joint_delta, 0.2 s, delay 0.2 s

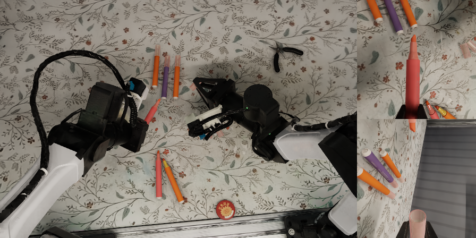R joints 32 106 34 58 -10 -94, 365 -29 107, 70 67 -26, 18 18 97, 14. L joints -27 79 47 -28 14 -2, 270 120 100, 30 -44 -85, -52 -82 24, 14. Camera 50 46 849, 30 -2 -96, -9 -100 -1

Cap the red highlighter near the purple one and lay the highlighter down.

R552497490508548513486 L487551564473594579486
